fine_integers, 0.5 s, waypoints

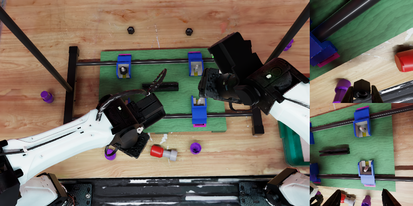R 258 -124 173, 32 23 -92, -9 -96 -27, 57. L 138 98 59, -3 3 -100, -51 -86 -2, 21. Camera -7 3 846, 32 3 -95, -1 -100 -3
25770,-12373,17319,-28453,1982,-4532,5744,13761,9764,5928,-30056,8219,536,2142

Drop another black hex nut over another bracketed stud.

25791,-12357,17326,-28441,1992,-4542,5696,25271,11805,13567,-31169,4118,-36,972
